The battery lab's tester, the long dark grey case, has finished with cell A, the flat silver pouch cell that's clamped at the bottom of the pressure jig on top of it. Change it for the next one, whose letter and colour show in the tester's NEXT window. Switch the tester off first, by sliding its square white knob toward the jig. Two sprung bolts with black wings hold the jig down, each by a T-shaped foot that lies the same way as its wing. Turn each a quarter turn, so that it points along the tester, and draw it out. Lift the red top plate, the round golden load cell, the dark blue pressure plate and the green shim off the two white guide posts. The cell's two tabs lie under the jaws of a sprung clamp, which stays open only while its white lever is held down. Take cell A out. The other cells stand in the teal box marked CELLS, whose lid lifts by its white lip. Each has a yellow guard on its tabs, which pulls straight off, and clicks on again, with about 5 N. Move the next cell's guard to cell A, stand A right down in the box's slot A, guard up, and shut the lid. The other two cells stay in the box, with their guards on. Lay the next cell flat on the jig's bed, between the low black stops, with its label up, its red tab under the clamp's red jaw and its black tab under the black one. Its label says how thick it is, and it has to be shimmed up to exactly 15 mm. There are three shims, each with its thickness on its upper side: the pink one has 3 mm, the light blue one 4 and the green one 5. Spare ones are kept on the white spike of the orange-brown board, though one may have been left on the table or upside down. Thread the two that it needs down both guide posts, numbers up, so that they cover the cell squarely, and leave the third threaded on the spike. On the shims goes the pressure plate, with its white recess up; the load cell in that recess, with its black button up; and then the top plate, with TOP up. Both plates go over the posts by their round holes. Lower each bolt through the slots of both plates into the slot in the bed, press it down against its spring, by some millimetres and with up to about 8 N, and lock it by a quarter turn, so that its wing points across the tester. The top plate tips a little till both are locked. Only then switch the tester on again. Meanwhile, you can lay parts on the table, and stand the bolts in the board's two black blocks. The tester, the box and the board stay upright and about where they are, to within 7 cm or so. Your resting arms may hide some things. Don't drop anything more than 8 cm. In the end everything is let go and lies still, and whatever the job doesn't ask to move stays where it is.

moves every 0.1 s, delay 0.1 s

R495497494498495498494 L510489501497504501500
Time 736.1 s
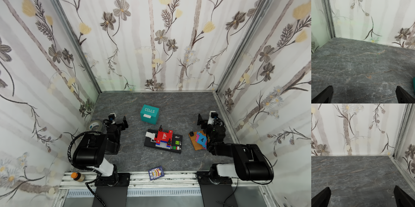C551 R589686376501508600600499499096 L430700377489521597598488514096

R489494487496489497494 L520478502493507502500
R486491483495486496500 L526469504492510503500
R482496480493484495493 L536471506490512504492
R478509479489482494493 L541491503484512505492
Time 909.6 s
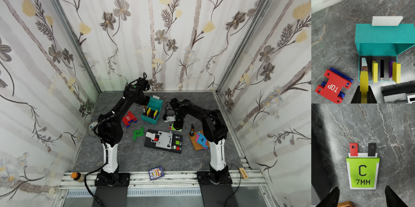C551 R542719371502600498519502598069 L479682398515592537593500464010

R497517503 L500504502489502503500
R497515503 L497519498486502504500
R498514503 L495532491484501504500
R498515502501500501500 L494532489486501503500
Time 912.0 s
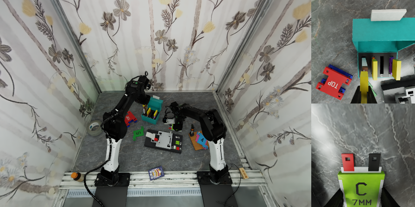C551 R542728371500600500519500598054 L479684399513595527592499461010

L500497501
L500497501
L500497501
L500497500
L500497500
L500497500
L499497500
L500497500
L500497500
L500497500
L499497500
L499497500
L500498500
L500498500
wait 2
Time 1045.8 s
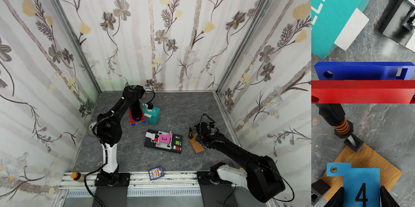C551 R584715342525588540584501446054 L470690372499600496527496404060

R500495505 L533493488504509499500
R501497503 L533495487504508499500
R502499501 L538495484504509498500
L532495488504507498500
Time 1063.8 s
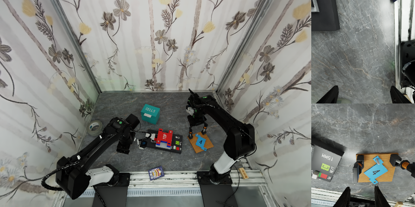C551 R564692356501600498595500530036 L459692322498600498481498402080

R497496499500497501500
R497496499
R498497499
R500499498
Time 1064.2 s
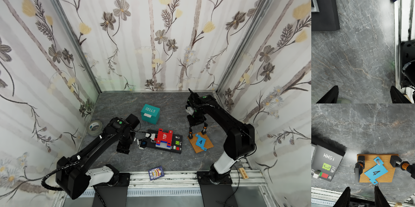C551 R563691356500600498595501532036 L459692322498600498481498402080

R501500498
hold
hold
hold
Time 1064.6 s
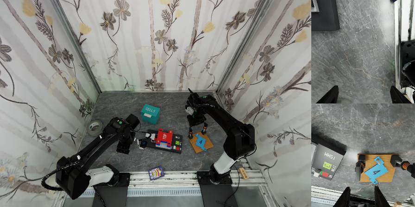C551 R563691355500600498594501533036 L459692322498600498481498402080

hold
R497509500500502497500
R495516501500503494500
R493521501501504493500
R497521501500504493500
R502520501501504494500
R504517502501504496500
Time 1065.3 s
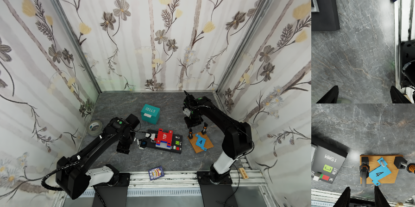C551 R560695355504600498595497532036 L459692322498600498481498402080

R504518500501503496500
R503514500501503497500
R502514500501502497500
R503514500501502498500
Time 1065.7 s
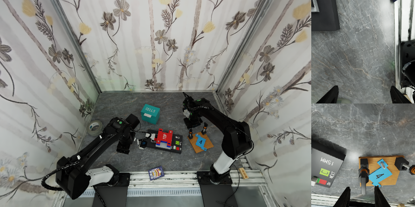C551 R560698355505600498595496531036 L459692322498600498481498402080

R503515499501502497500
R504514498500502498500
R503510500
R503508500
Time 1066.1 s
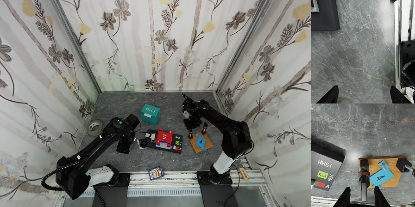C551 R561701354506600498595495531036 L459692322498600498481498402080

R503507500
R503507499
R504507499
R504506498
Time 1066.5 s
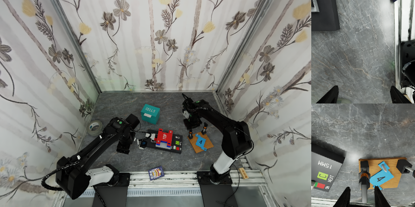C551 R560701355505600498595495531036 L459692322498600498481498402080

R503505499500501498463
R502503500501501498463
R501501501501501499485
R499501500500500500493
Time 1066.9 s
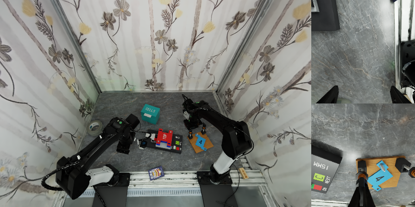C551 R562702354508600498595493529007 L459692322498600498481498402080

R499501500500500500493
R499501500500500500493
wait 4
R498494503
R497486505
R495475507
R494464509
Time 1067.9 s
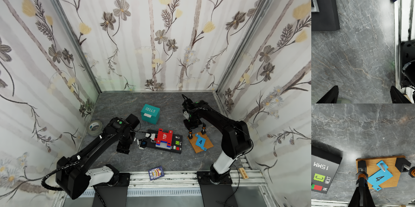C551 R561702355508600498595493529007 L459692322498600498481498402080

R491454506502493502493
R489451503502487504493
R480453500503480505493
R474456495501476505493
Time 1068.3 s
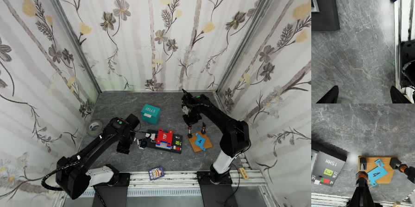C551 R558691359506600502594493534007 L459692322498600498481498402080

R468463490500473505493
R464468490500472505493
R462474490500472505493
R460475491501472505493
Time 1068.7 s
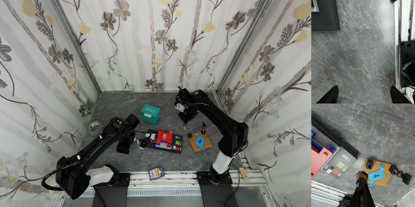C551 R546680358500600506580497559007 L459692322498600498481498402080

R459477492501473506493
R458478493502473506493
R458480493502473506493
R457482493503472507493
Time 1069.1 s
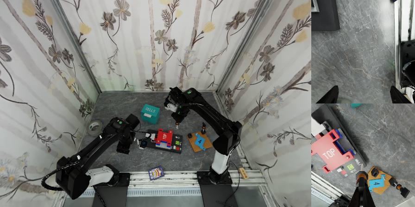C551 R531675357493599508562498578007 L459692322498600498481498402080

R458485493504473508493
R460487494505474508493
R471488497504481507493
R472490500504483507493
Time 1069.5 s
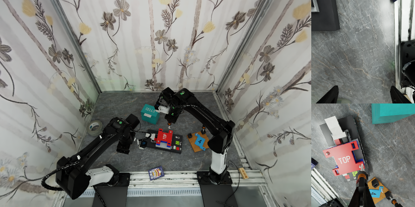C551 R521674355487599507544499590007 L459692322498600498481498402080

R475492501503485506493
R474493501503485506493
R476493500502486506493
R482491500502489506493
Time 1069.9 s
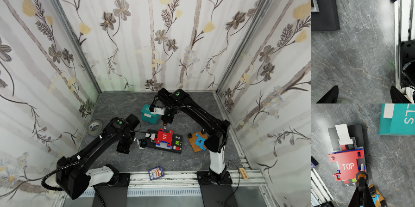C551 R514675354484599506531499595007 L459692322498600498481498402080

R487493500501492504493
R490494500501494503493
R491497500500494503493
R492499500499495502493
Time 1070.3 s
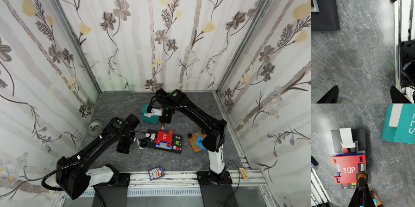C551 R511677354483598505525499597007 L459692322498600498481498402080

R492499500499495502493
R492498500499495502493
R494495499500496503493
R495491499501497503493
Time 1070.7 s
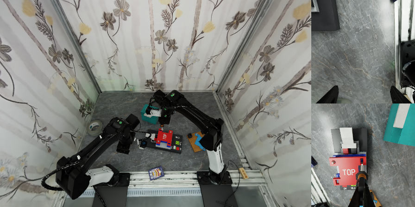C551 R510679355485599503523501597007 L459692322498600498481498402080

R496489499501497503493
R496489499501497503493
R496489499501498503493
R497490499501498503493
R498492499500498503493
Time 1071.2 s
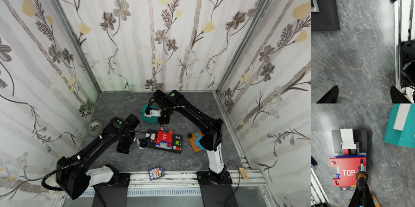C551 R509679355484599503521500598007 L459692322498600498481498402080

R499495498
R500496498
R500497499
R501498500
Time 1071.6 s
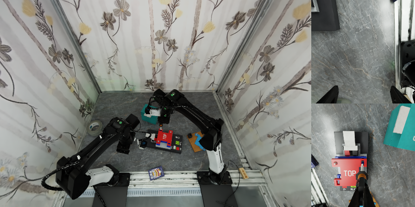C551 R509677354482598503520501598007 L459692322498600498481498402080

R501498500
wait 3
R500504502501500501493
R499508503501500502493
R498508503
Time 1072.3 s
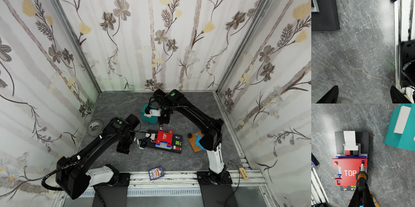C551 R508678354482598502519501598007 L459692322498600498481498402080

R498504502
R498501502502500503493
R499504501502500502493
R500507500
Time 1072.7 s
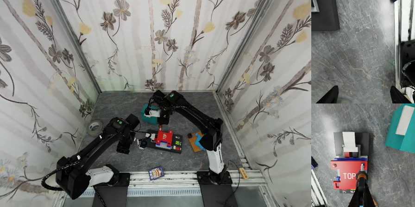C551 R508681354481598502519502598007 L459692322498600498481498402080

R500507501
R500506501
R501506501
R501505500
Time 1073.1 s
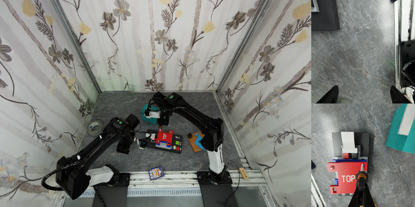C551 R508684355481598502519501598007 L459692322498600498481498402080

R501504499
R501502499
hold
hold
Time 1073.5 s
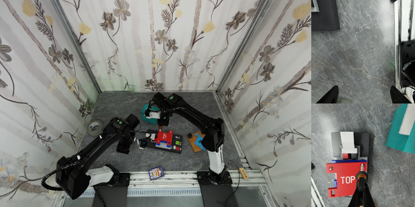C551 R508684355481598503519501598007 L459692322498600498481498402080

hold
R502500500
R502500500
R503500500
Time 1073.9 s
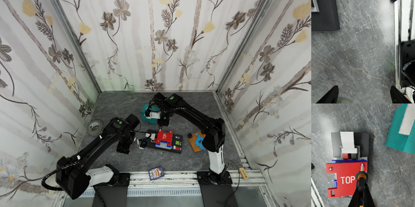C551 R508684355480598503519501598007 L459692322498600498481498402080

R503500500
R503500500
R502499500
R501499500
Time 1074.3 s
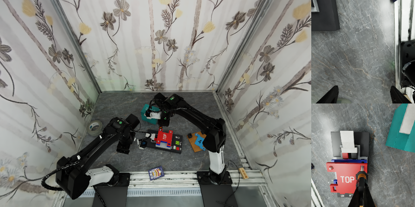C551 R508685354480598503519501598007 L459692322498600498481498402080

R501498500
R501498500
R501498500
R501498500
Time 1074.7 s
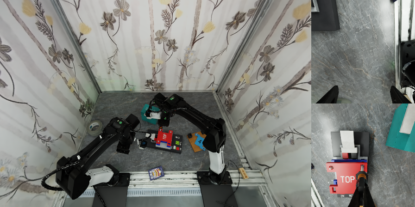C551 R508685354480598503519501598007 L459692322498600498481498402080

R501498500
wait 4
R501503500
R501506500
R500509500
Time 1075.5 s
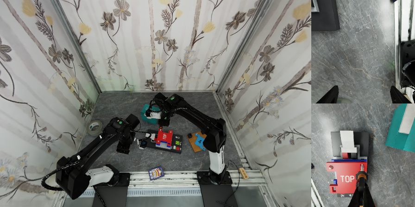C551 R509685354480598503519501598007 L459692322498600498481498402080

R499510502
R498509502
R498509502
R498508501
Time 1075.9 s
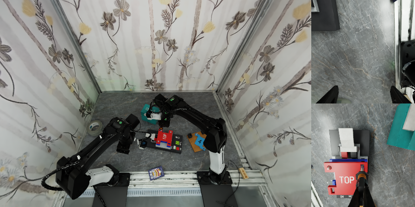C551 R509687354481598503519501598007 L459692322498600498481498402080

R498508501
R497510502
R497513502
R497513502
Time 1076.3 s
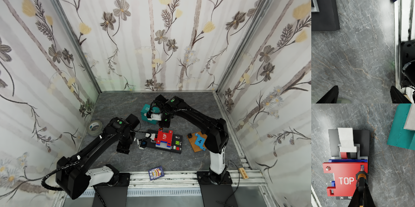C551 R510688354480598504519500598007 L459692322498600498481498402080

R497513502
R496513503
R496513503
R496513503
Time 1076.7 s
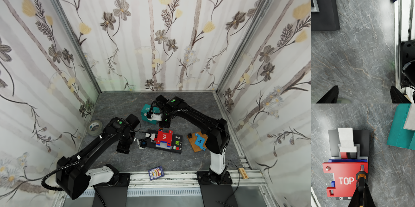C551 R510688354479598504519500598007 L459692322498600498481498402080

R496513503
R496513503
R497512503
R496512503
R496513502
R496512503
R497512503
R497512503
R496512502
R496509503
R496505503
R495502503
R495498503
R495499503
R496499501
R497501500
R497503501
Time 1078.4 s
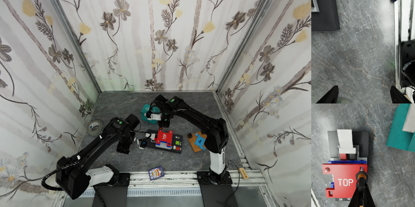C551 R509688355479598504519500598007 L459692322498600498481498402080

R498504501
R498506501
R497508501
R497511501
R498510501
R498508501
R498505501
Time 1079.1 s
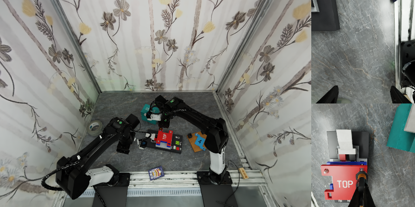C551 R509690355479598504519500598007 L459692322498600498481498402080

R498505500
R498505500
R499505501
R499505501
R499504501
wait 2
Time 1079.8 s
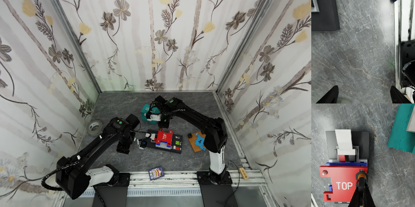C551 R508691355480598503519501598007 L459692322498600498481498402080

R501498501
R501498501
R501498501
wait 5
R500501500
R500505499
R500507499
R500510500501501500493
R500512500
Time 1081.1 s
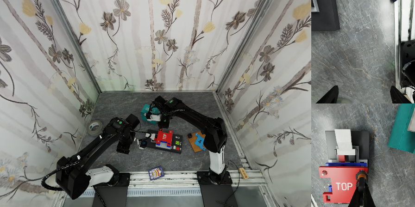C551 R509692355480598503519501598007 L459692322498600498481498402080

R500512500
R499510500
R499510500
R500508500
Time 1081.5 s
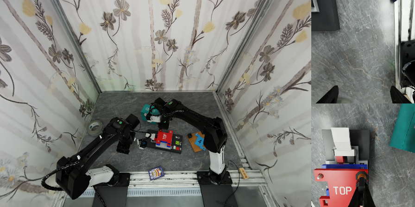C551 R509696355481598503520501598007 L459692322498600498481498402080

R500505500
R500503500
R500502500
R500502500
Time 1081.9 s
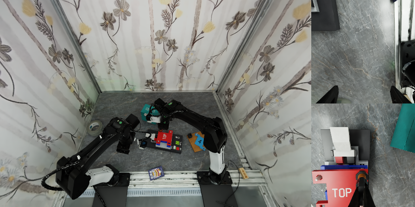C551 R509697355481598503520501598007 L459692322498600498481498402080

hold
hold
hold
hold
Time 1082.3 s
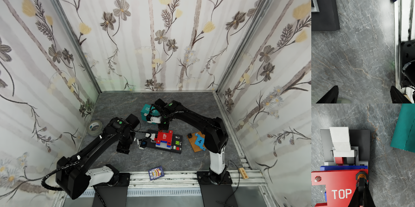C551 R509697355480598503520501598007 L459692322498600498481498402080

hold
R499500500500508500493
R499501500500517500493
R500501500500523500493
R500500500500527500493
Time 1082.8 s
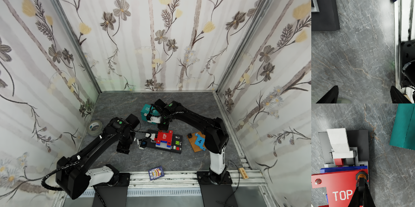C551 R509697355480598506528500596007 L459692322498600498481498402080

R500500501500529500493
R501501501499530500493
R501501501499530500493
R502501500499530500493
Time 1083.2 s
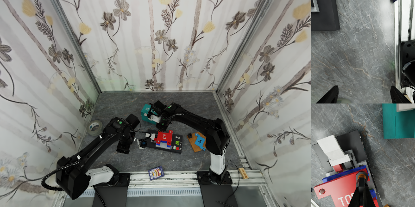C551 R508697354483598511552500585007 L459692322498600498481498402080

R502501500500530500493
R502501500500531500493
R503501500499531500493
R503501500499531500493
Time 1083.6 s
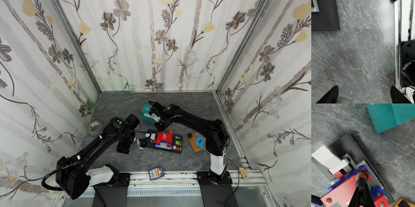C551 R508697354487598517576499564007 L459692322498600498481498402080

R503501500499531499493
R503501500499531499493
R503501500498531499493
R503501501498531498493
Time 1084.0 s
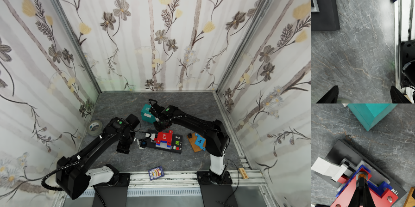C551 R508697354490597521592501540007 L459692322498600498481498402080

R503502500497531498493
R503502500497530497493
R504502500498530497493
R504502500498531497493
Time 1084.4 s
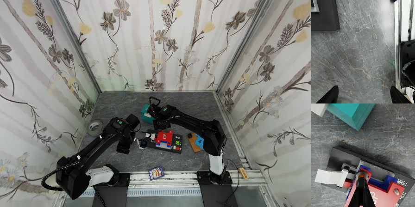C551 R508697354496598521599501512007 L459692322498600498481498402080

R505502499498531497493
R505502499498531497493
R505498499498523497493
R505495499498515497493
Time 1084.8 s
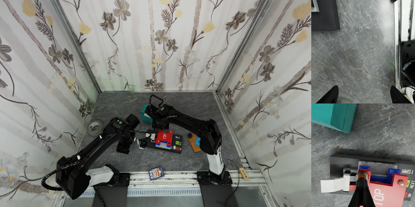C551 R508697354501598521599502487007 L459692322498600498481498402080

R505495499499508497493
R504497499499504496493
R504497499499502496493
R504497499499501496493
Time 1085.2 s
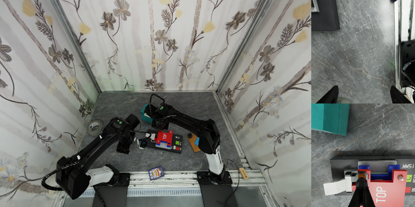C551 R508696355503598520598502478007 L459692322498600498481498402080

R504497499499500496493
R504497499499500496493
R504497499499500497493
R505497498
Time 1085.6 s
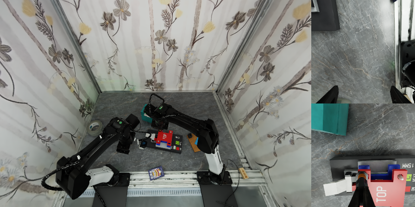C551 R508696355504598520597501478007 L459692322498600498481498402080

R504497499
R504497499
R503497499
R503498499
R503498499
R503500499
R503503499
R503503499
R503503499
R503503499500500499525
R503503499500500499525
R502503499500500499519
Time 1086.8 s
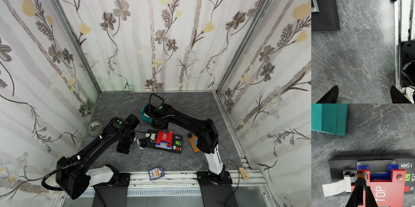C551 R509696354506598520597498477021 L459692322498600498481498402080

R497503500
R496502500
R495502500
R495488500
